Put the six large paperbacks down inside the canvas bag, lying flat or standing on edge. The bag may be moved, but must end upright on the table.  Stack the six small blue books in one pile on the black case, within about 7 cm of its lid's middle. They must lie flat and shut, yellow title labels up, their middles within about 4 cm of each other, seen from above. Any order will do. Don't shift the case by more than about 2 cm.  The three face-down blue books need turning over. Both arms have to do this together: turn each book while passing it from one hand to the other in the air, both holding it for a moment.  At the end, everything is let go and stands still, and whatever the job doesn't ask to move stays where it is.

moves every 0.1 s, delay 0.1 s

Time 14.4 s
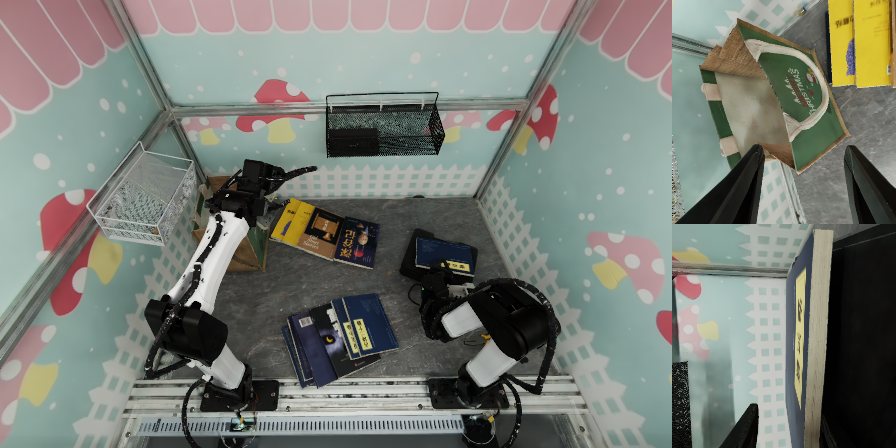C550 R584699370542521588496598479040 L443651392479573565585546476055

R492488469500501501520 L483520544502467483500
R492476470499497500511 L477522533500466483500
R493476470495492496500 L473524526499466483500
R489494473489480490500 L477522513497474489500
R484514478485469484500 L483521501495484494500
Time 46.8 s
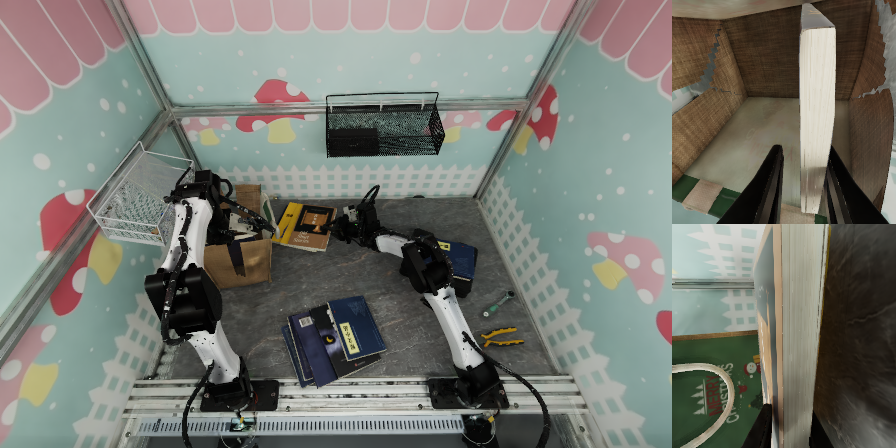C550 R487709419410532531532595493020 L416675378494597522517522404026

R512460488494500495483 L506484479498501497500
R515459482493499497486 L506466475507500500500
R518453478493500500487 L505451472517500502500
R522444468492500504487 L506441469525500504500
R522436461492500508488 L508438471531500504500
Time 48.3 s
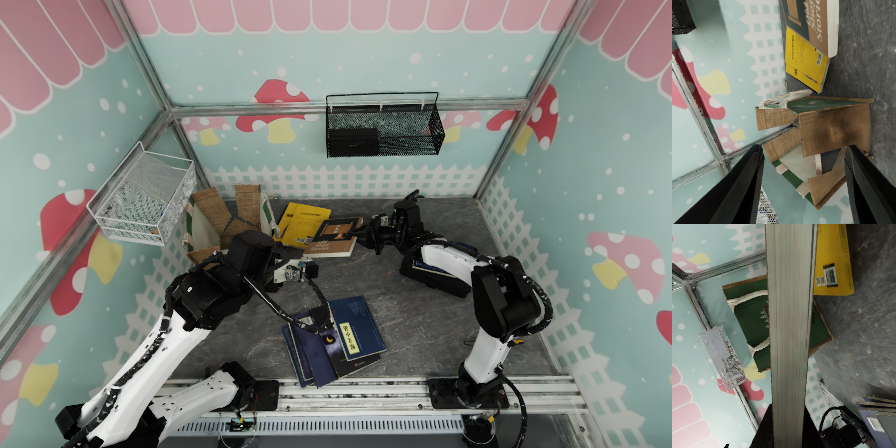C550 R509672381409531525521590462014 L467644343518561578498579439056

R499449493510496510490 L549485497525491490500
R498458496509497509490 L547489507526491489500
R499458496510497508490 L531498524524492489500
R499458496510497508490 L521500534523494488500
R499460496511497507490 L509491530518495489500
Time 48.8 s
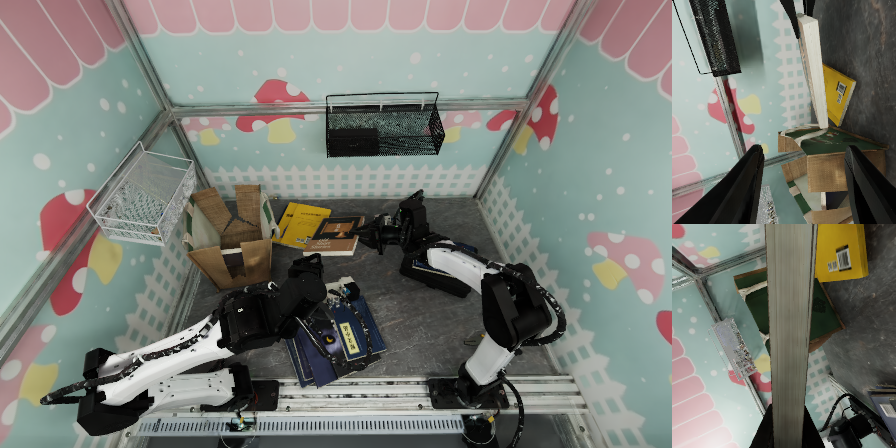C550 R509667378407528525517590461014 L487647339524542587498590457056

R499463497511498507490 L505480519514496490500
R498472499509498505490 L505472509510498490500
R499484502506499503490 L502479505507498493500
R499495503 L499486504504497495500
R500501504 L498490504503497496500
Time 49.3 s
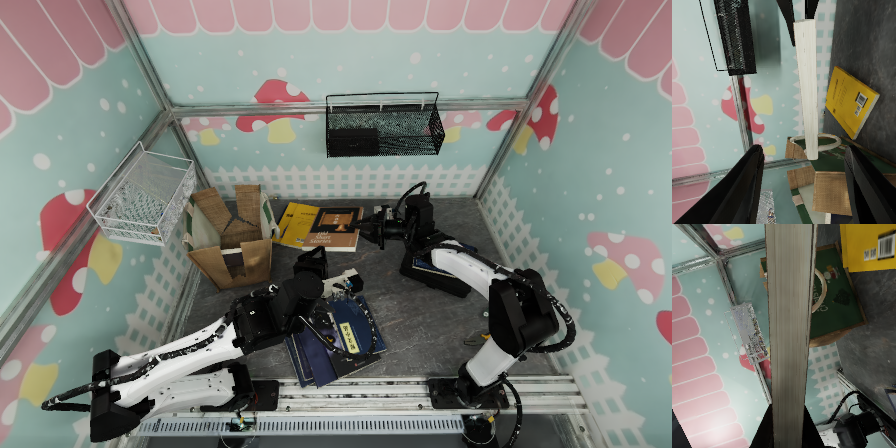C550 R509657377405519524512595471014 L490647345525529592505595469056

R500504503 L498492503502497497500
R500504503 L497494503502497498500
R500504503 L497497502
R500505503 L498498501
R500505502
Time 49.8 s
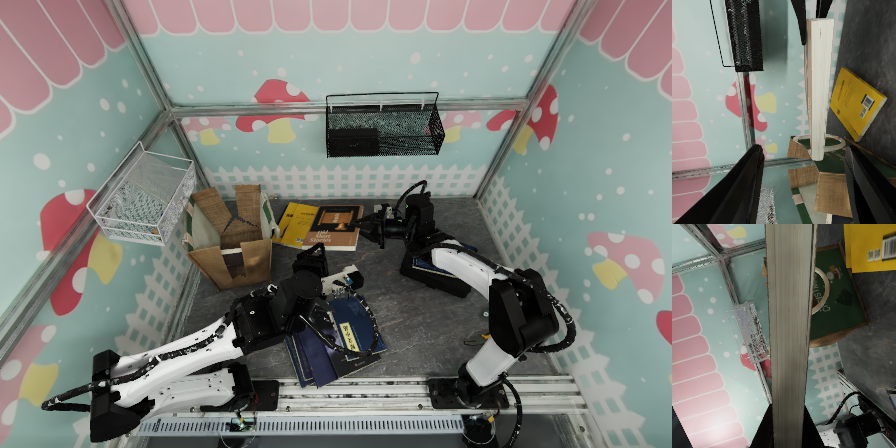C550 R509656377405518524511595472014 L490645346524525594509596472056

R500506502
R500506502
R500506502
R500506501
R500505501
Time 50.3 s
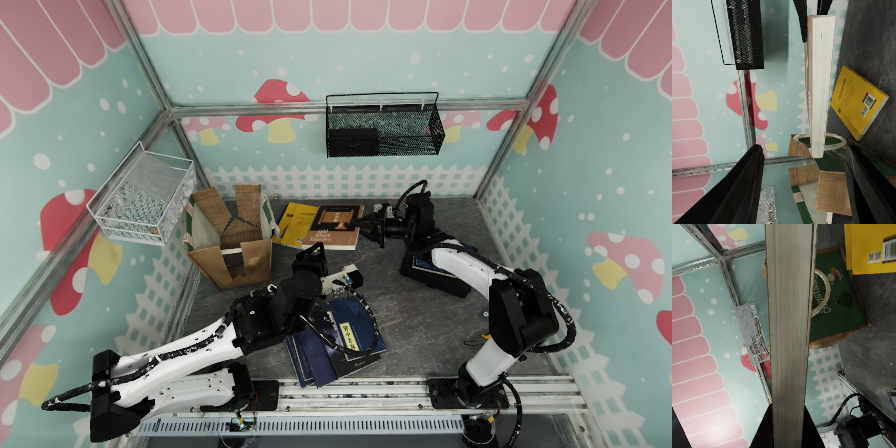C550 R509656377405518524511595472014 L489645346523525594509596472056

R500505500
R500504500
R500502500
hold
hold
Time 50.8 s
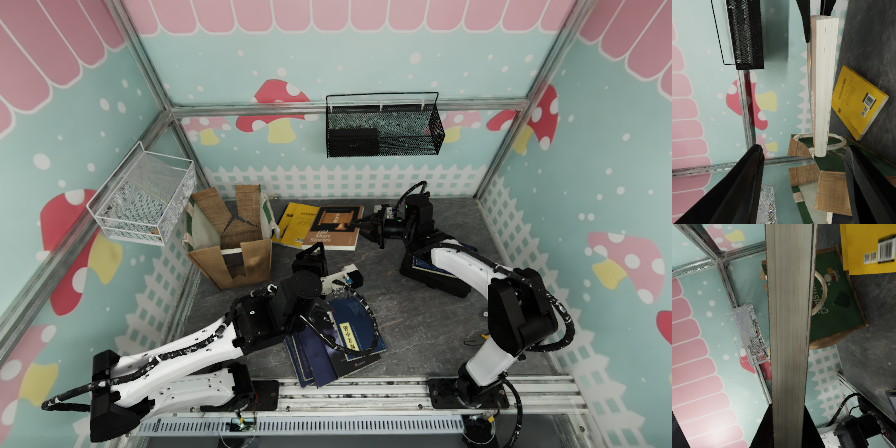C550 R509657378405519524512595471014 L489645346523525594509596472056

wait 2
L508506506496499500500
L515512512493498500500
L520517518491497500500
L520521519490497500500
L515518518492499499500
L510513518495500498500
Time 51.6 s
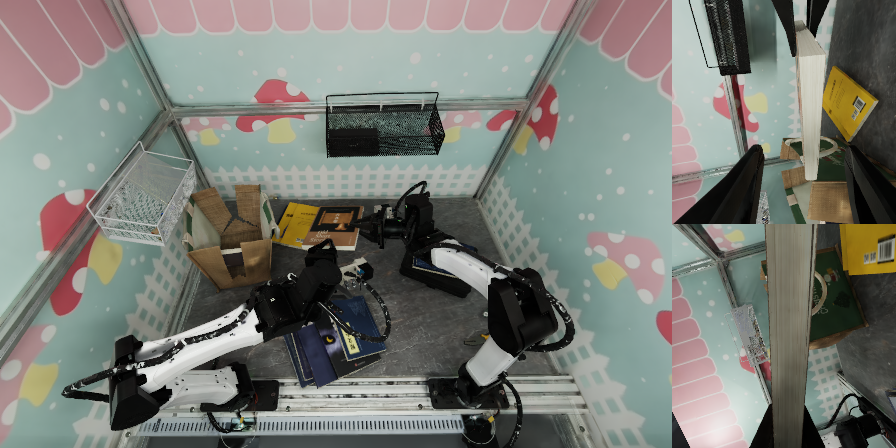C550 R509657378405519524512595471014 L495649352519533593509593465056

L507510519497501498500
L508507520499501498500
L509502514500502497460
L509498508501503497460
L507494503502503497462
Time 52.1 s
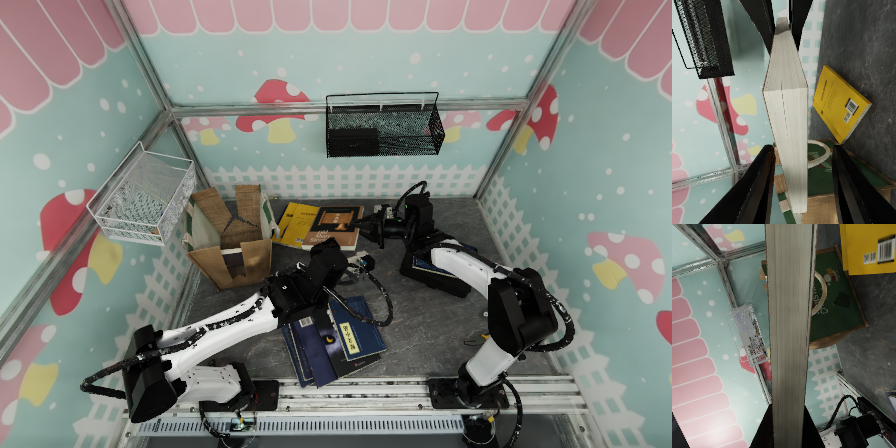C550 R509657378405519524512595471014 L496654359516537591509592461028

L506497501501503498483
L505497501501502499485
L504498500501502499486
L504498500501502499486
L504498500
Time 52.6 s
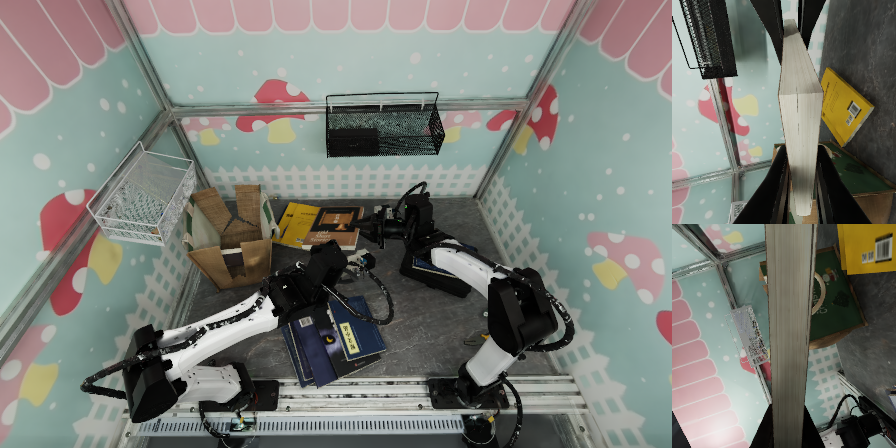C550 R509657378405519524511594469014 L497654359517536592510592462015

L504498500
R499499499501500500532 L504498500
R499499499501500500532 L503499500
R499499499501500500524 L503500499
R500503499 L498498500
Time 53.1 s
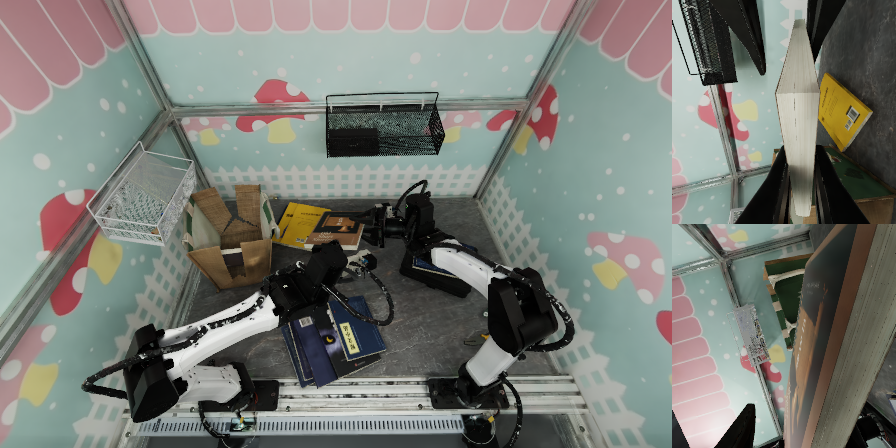C550 R509656378405518525511596473044 L498654360520536591510592461014

R501503499497500499500 L497498500
R501503499497500499500 L497498500
R519500494497500499500 L490499502
R536497489497500499500 L483499503
R535509499499500497510 L474479503499495498490
R527522511502500495510 L463459505497491497490
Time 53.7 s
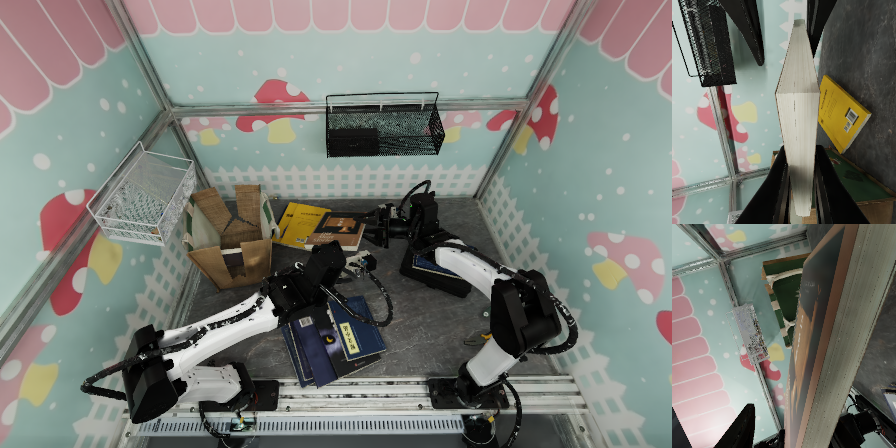C550 R514656378405519525512595472047 L497654360521536591510591461014

R501545527503499493505 L459441505495488496490
R483564538501498490500 L459426504496487492490
R473574547501498489500 L455428501495486491490
R470572549503499489500 L450442499492485493490
R471565550506500489500 L443466497489485495490
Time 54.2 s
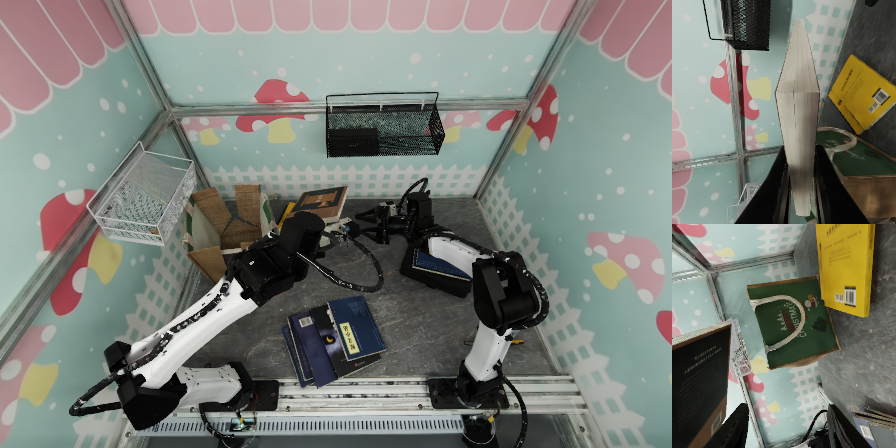C550 R513671391407525525520595477054 L484629363512537592523589461014

R472562551507501489500 L439483494486485497490
R472564550507501489500 L435497490486485497490
R473570548505501489500 L433500488487486495490
R476572536502501490500 L434502487489486493490
R479572524499502491500 L434498484490487492490
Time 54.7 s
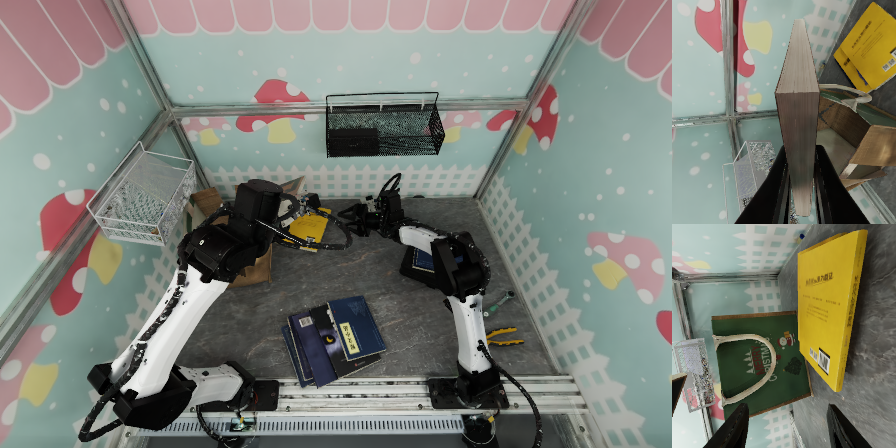C550 R501691412409531528529595491054 L459622364495549587536582456014

R482568512496502493500 L436492482493488491490
R483564507496501495500 L438488482495489491490
R489547503496501496500 L440489482495490491490
R495533501497501497500 L443491484494492492490
R500520500497502498500 L468493488496497494490
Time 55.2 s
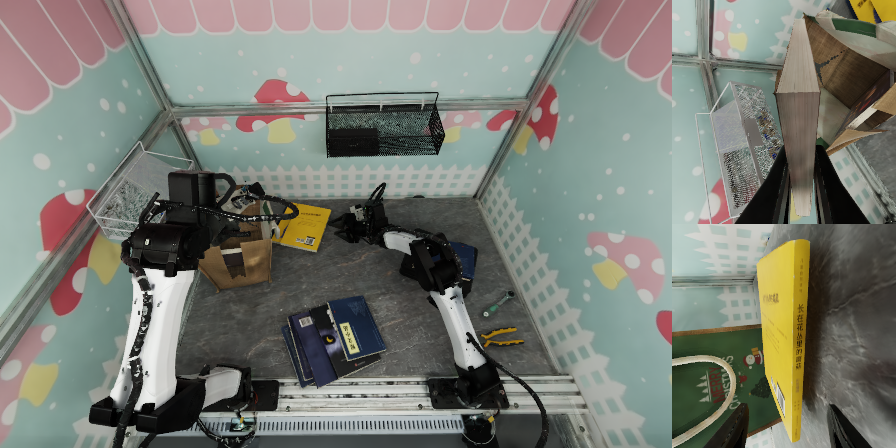C550 R494709417411535528534593491054 L432621360482559579553573457014

R501515500498502498500 L491498495497502496490
R501516499497501498500 L509502498498506497490
R501517499496501498500 L510499499500505498490
R501517498496501498500 L506496499501503499490
R501516498496501498500 L504495499
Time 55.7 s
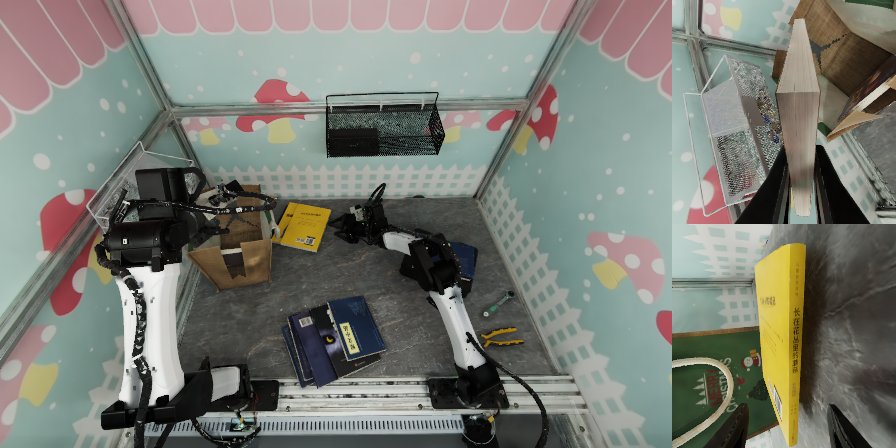C550 R494710418411536529535593491054 L422621358481563575559569457014

R500513497497500499500 L502495499
R500508497 L501495499
R500504497 L500496499
R500502498 L500498500
R500502498
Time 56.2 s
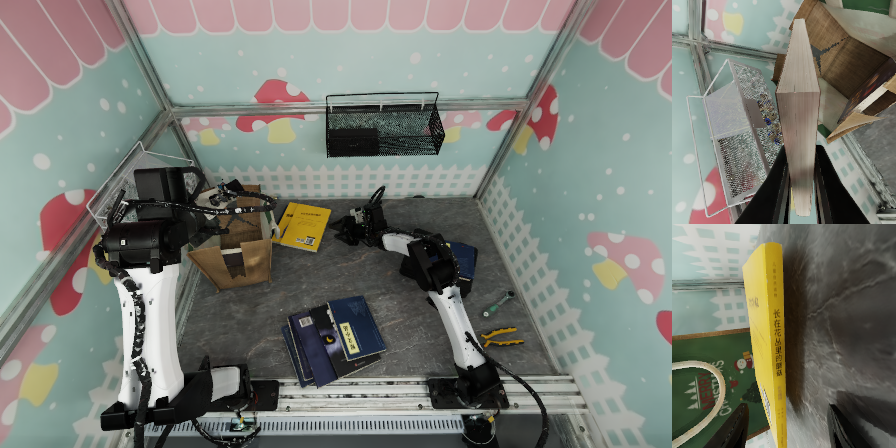C550 R494713418412537529536593490054 L423620357483562576558569457014

R500502498
R500501498
R500501498
R500501498
R500501498
R500501498
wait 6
R498508504 L497512505494499498490
R495516507500498500500 L495524510487499497490
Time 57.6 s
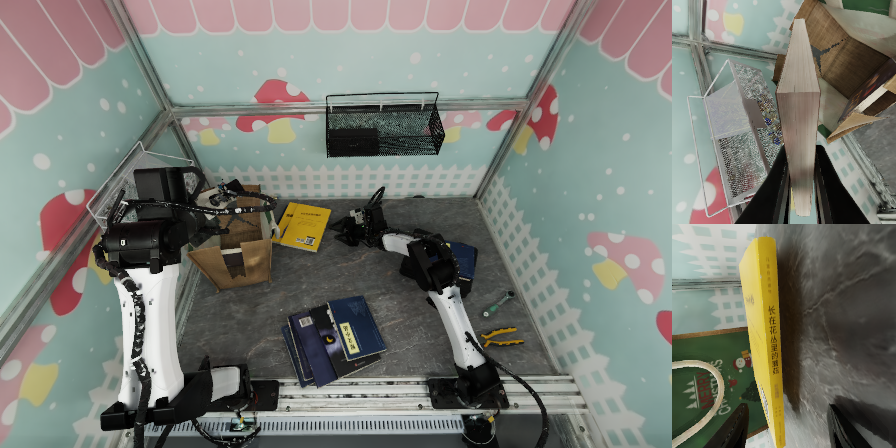C550 R494714417412538528536593489054 L423619357483562576558569457014

R489515509 L493535515482499495490
R484511509 L493542515478499494490
R482510505 L493545511477501495490
R480509504498500497500 L495543508478504497490
R479509505497501497500 L497542505480513503490
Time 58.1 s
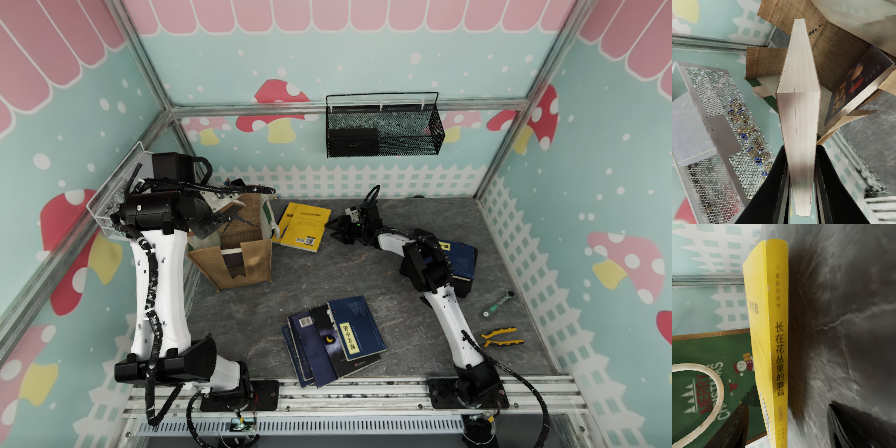C550 R489715420410535526534594492054 L421632365485578561561556444014

R481509506497502497500 L499541503482521509490
R482509507497503498500 L501541502483528513490
R484509508498503498500 L501544503483531514490
R490509507498503498500 L499549508483530513490
R496509505498503497500 L499552512482528512490
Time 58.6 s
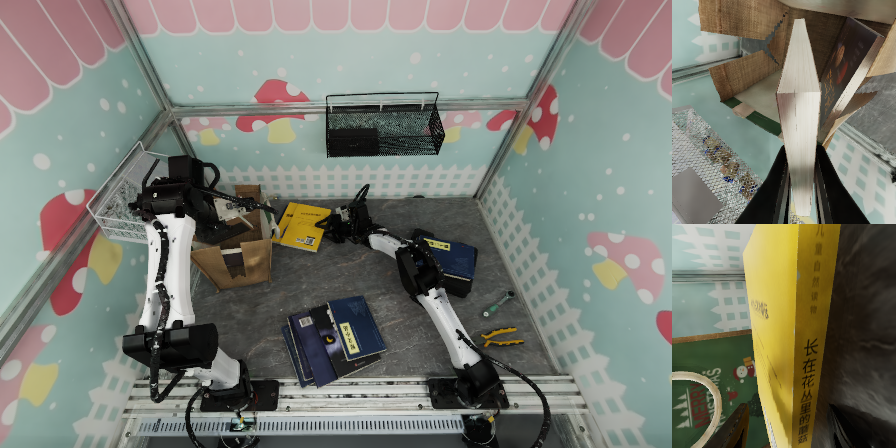C550 R480715421410535525534594492054 L420643367488587549541549423014

R503509504498503497460 L498556515481520506490
R506510503498503498460 L497558516481513502490
R506508504499502498465 L497556513482507499490
R505510502498503497479 L498553508482504498490
R506514501497503496480 L499544501484502497490
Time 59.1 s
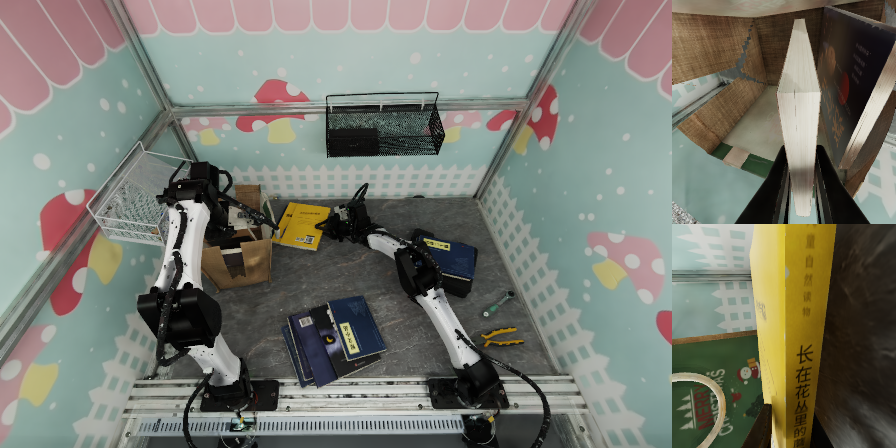C550 R479713421409533525532594493021 L419664377491594532518534407014

R506516501497503495481 L500538497486501497490
R508507500497503494482 L501530492489501497490
R510497499497503494490 L501526488491501497490
R513484498497503494490 L501522486492501497490
R515471498497503494490 L502518485492500497490
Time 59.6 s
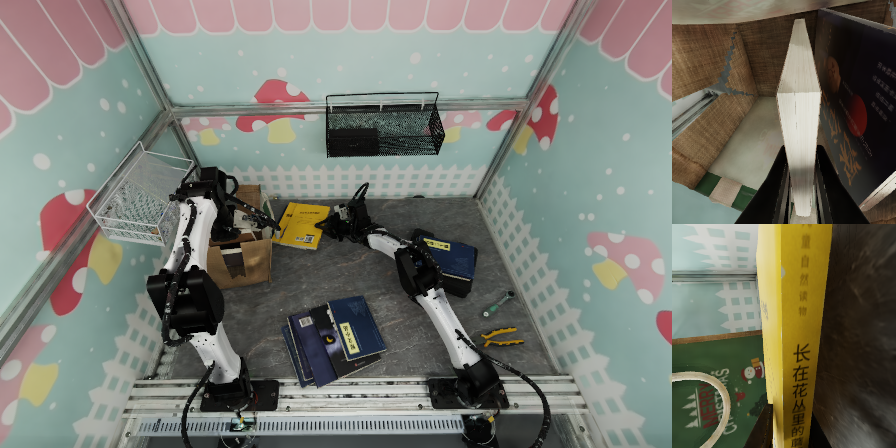C550 R479712421409532525532595493018 L419673381492596526517527405014

R515460496497502495484 L501513485493500497514
R517456495497502495487 L501511485493500498514
R521451488496502498488 L501511483492500498512
R525440481496502502488 L502512480491500497500
R529432471496503506488 L503501478493500498500
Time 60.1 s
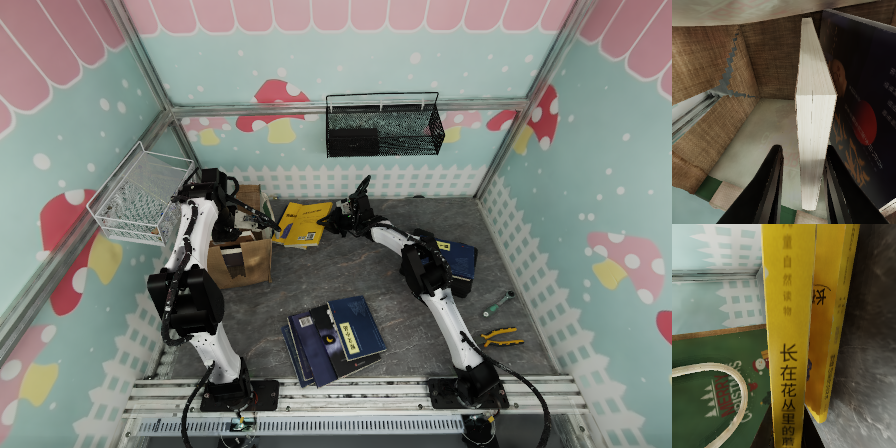C550 R482703417411539524537592488013 L418675382492596527516528405027

R529425465497503510490 L503488478497500498500
R526418462500502514490 L505466476508500501500
R522411463503501516490 L506450473518500502500
R519405464506500518490 L509441470527500504500
R519397465509500520490 L511438472531501505500
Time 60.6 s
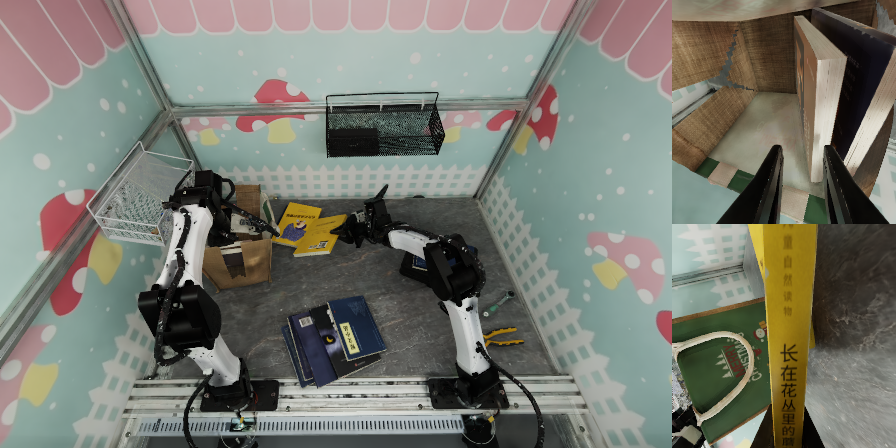C550 R495696399413544521536587468013 L419666374491593534516535408027

R519393464511500521490 L526450474530502503530
R520393463512499521490 L541462476527504500530
R520397462511499521490 L556477477523505497516
R520403460510499520490 L561483477520504495500
R513420473511499516490 L562485477519503494500
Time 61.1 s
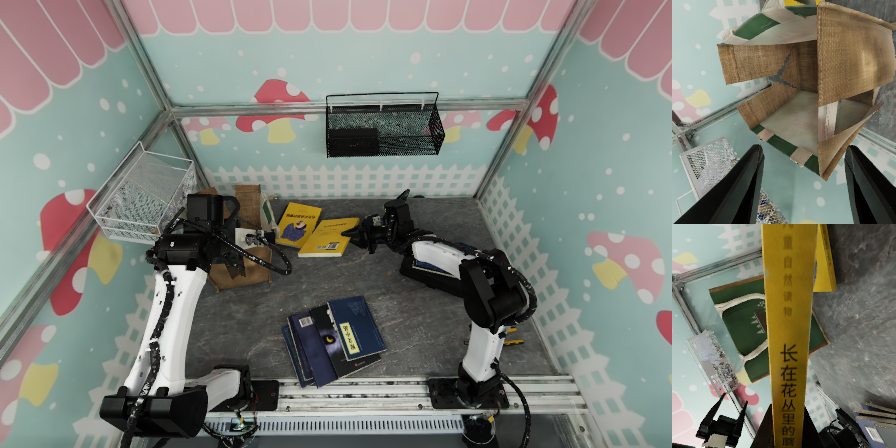C550 R504676383409534523524589461013 L435648359495574567507567426056

R506435487512498513490 L561485477518501493500
R501447498514498511490 L558484477519499493500
R501456501513498509490 L556483478519497492500
R501457501513498509490 L555482479520495492500
R501456501514498508490 L554481480520494491500
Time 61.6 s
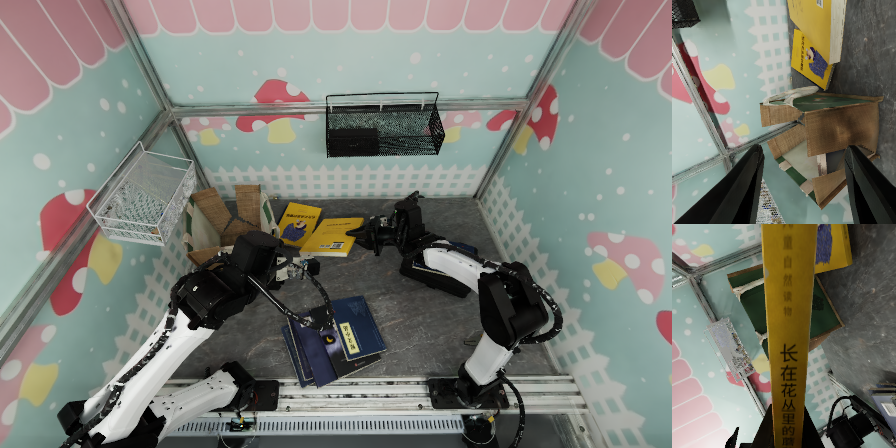C550 R507668378407529523518589459013 L466644345514558580498581442056

R500458501514498508490 L551486490522494490500
R499462501513498507490 L548492500523495489500
R499470501511499505490 L532502518522495489500
R499481503507500503490 L522503530520497489500
R499490504504501501490 L511495527516497490500
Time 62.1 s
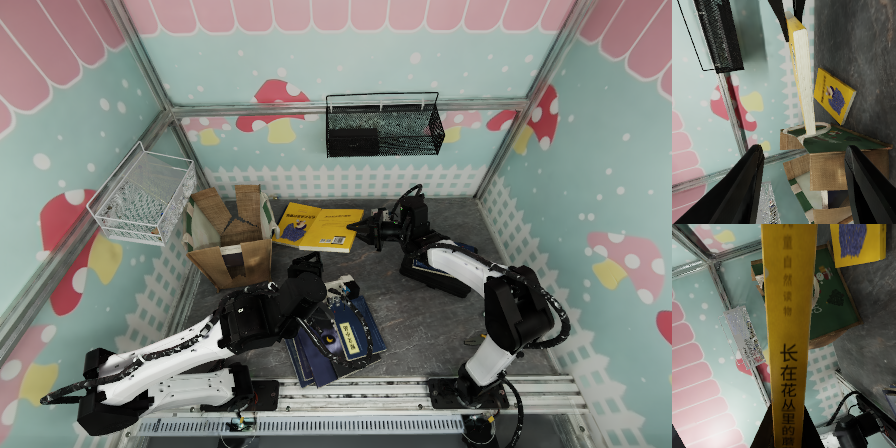C550 R507659377405521523513594468013 L487647341522539589500592460056

R499497504 L507483517512498490500
R500501503 L508477507508500491500
R500503502 L505482503505500493500
R500503502 L503489502503500495500
R500503502 L502491501503499496500
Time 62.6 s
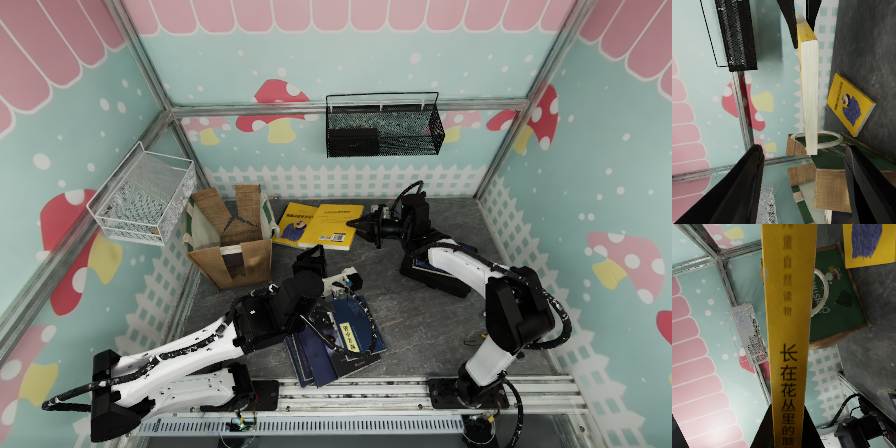C550 R507657378405519524512595471013 L489647346523528593506595470056

R500503502 L501493501502499497500
R500503501 L500496501
R500503501
R500503500
R500503500
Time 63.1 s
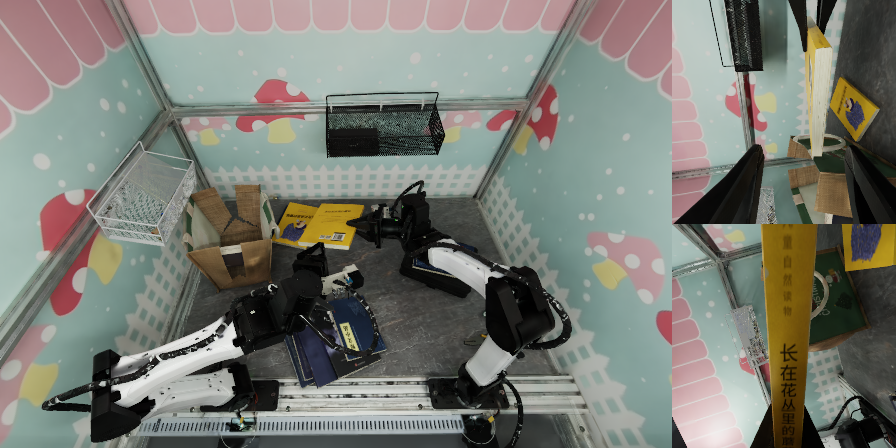C550 R507657378405519525512595471013 L490645346524526594509595472056

R500503499
R500503499
R500502500
R500502500
hold
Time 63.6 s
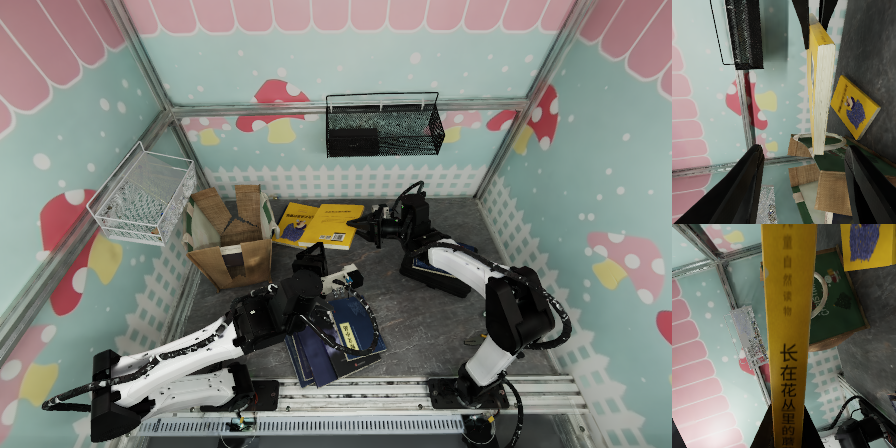C550 R507657378405520525512595470013 L489645346523525594509596472056

hold
hold
L503508508500502499500
L505516517500503497500
L508523524500505497500
L512529526499507497500
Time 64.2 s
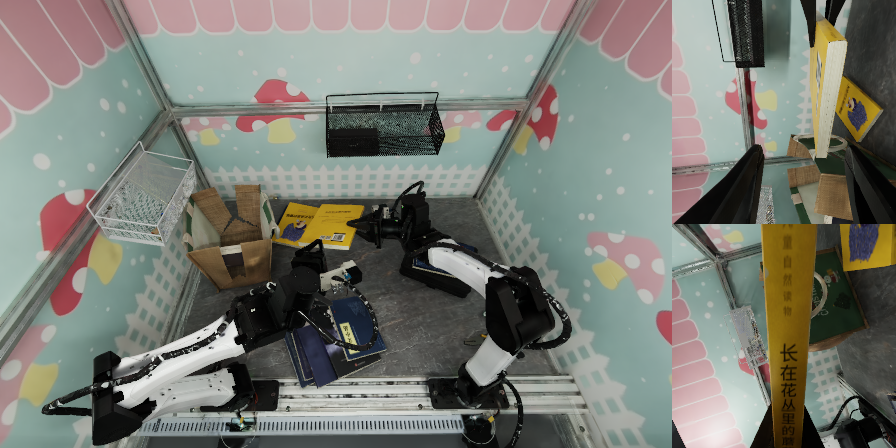C550 R507657378405520525512595471013 L489645348523524594511596473056

L517523524499508498500
L518514522500507497500
L517509521501506498500
L515507521501505498500
L511504514501504498460
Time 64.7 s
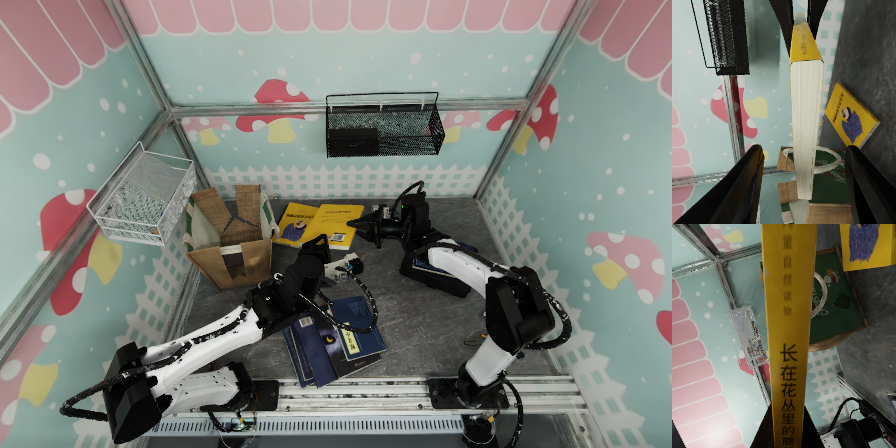C550 R507657378405520525512595471013 L492654360524526593511595470056

L509499507502504498460
L507495501502504498462
L505496500501504499483
L505498500501503499488
L505498500501503499488
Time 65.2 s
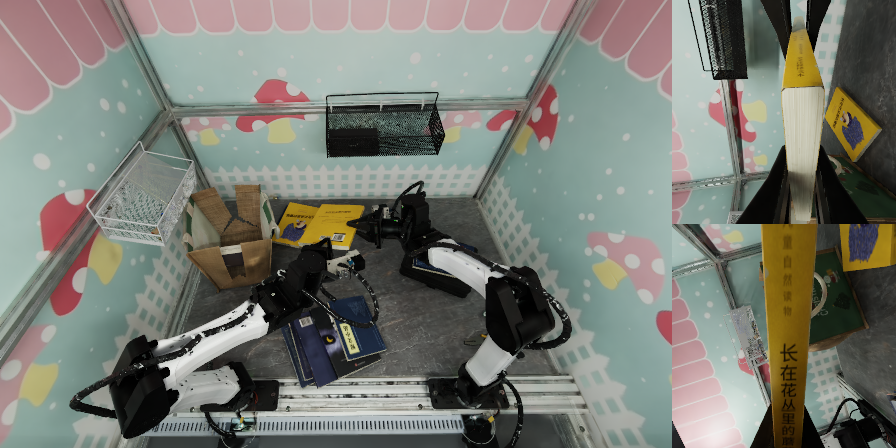C550 R507657378405520525512595471013 L493655362525526593512595471013

L505498500501503499488
L504498500501503499490
L504499499
R499501499499499501532 L504499499
R499502498499499500532 L504499498
R499503498499499500525 L503499499
